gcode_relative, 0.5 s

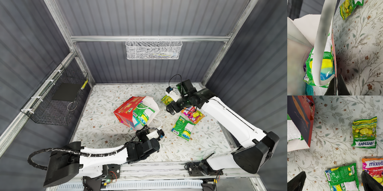R 324 -134 222, 39 26 -88, 60 -80 3, 91. L 217 42 148, 92 -16 -37, -40 -39 -83, 2. Camera -51 62 797, 63 -1 -78, -3 -100 0

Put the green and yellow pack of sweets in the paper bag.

T1 G91 G1 X34.7 Y-30.5 Z-27.2 A1.5 B-2.1 C-3.6 S91.4
T2 G91 G1 X0.1 Y0.3 Z0.0 A0.1 B0.0 C0.1 S0.0
